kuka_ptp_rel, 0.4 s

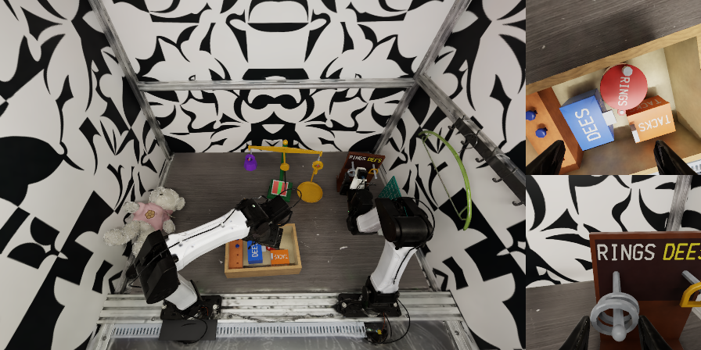R joints 1 111 35 76 11 0, 470 -332 149, 98 -18 -2, -18 -98 0, 40. L joints -55 89 75 -63 -7 -38, 191 54 151, 18 -10 -98, -28 -96 5, 77. Camera -123 63 903, 62 -1 -78, -1 -100 0

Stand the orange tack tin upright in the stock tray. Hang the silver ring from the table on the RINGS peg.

R: PTP_REL {A1 -0.12, A2 -0.12, A3 0.01, A4 -0.33, A5 -0.17, A6 0.00}
R: GRIP(29.5)
L: PTP_REL {A1 9.61, A2 -5.95, A3 -1.72, A4 0.93, A5 4.51, A6 20.93}
L: GRIP(75.9)
